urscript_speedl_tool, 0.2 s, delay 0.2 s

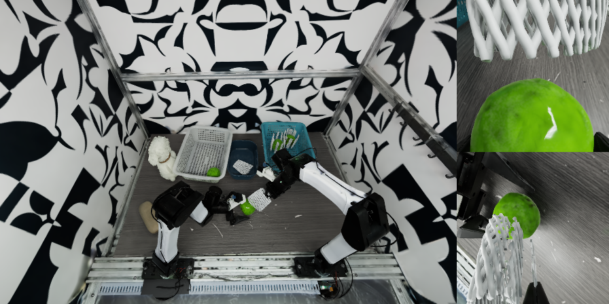R 168 768 379, -40 91 -7, 73 36 58, 2. L 75 880 368, 93 35 11, 12 -2 -99, 90. Camera 907, 0 78 63, 100 0 0

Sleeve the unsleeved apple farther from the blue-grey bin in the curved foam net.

speedl(in_tool([0.003, 0.002, 0.001, -0.02, 0.00, -0.04]), a=5) # right
rq_move(255) # right
speedl(in_tool([-0.002, -0.001, 0.000, 0.00, 0.00, 0.00]), a=5) # left
rq_move(1) # left
